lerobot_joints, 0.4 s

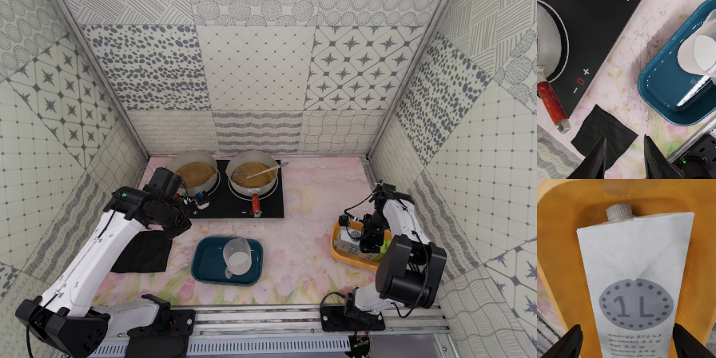R joints -20 85 62 -68 1 -88, 227 -389 98, -3 0 -100, 92 -39 -3, 82. L joints -20 71 79 -79 -2 37, 233 226 235, 31 -10 -94, -80 -56 -21, 35. Camera -127 -21 890, 63 -2 -78, -2 -100 1
{"right_j1.pos": -20.1, "right_j2.pos": 85.5, "right_j3.pos": 61.9, "right_j4.pos": -67.7, "right_j5.pos": 0.6, "right_j6.pos": -87.7, "right_grip.pos": 88, "left_j1.pos": -19.8, "left_j2.pos": 70.9, "left_j3.pos": 78.6, "left_j4.pos": -78.5, "left_j5.pos": -1.7, "left_j6.pos": 36.8, "left_grip.pos": 38}

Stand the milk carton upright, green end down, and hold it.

{"right_j1.pos": -20.0, "right_j2.pos": 86.6, "right_j3.pos": 55.6, "right_j4.pos": -58.6, "right_j5.pos": 0.0, "right_j6.pos": -89.1, "right_grip.pos": 89, "left_j1.pos": -19.8, "left_j2.pos": 70.9, "left_j3.pos": 78.6, "left_j4.pos": -78.5, "left_j5.pos": -1.7, "left_j6.pos": 36.8, "left_grip.pos": 37}
